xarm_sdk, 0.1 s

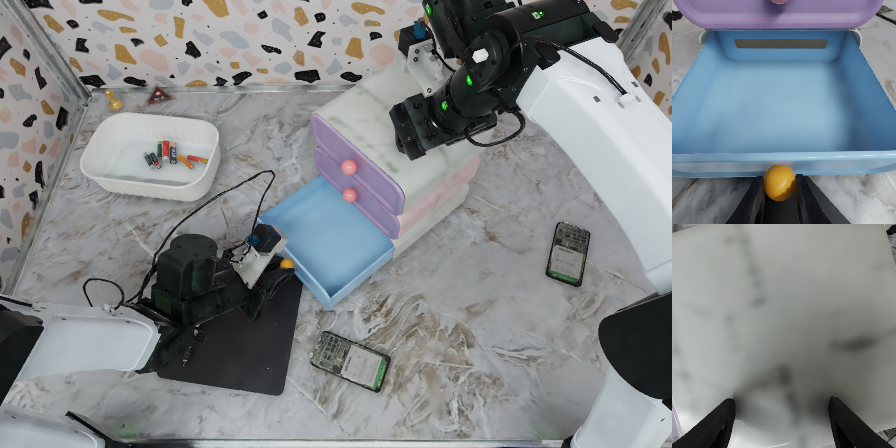R 409 -109 242, 38 19 -91, 45 -89 0, 66. L 293 100 48, 57 -64 -52, -74 -67 0, 22. Camera 7 -5 697, 50 3 -87, 3 -100 -2
right.set_servo_cartesian([409.1, -108.8, 241.6, -179.9, -24.9, 26.7])
right.set_gripper_position(633)
left.set_servo_cartesian([293.2, 100.1, 47.8, 179.9, -58.8, -47.9])
left.set_gripper_position(214)

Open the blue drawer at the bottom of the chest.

right.set_servo_cartesian([408.4, -110.1, 237.8, -180.2, -24.1, 26.3])
right.set_gripper_position(626)
left.set_servo_cartesian([293.1, 100.1, 47.8, 179.9, -58.8, -47.9])
left.set_gripper_position(111)
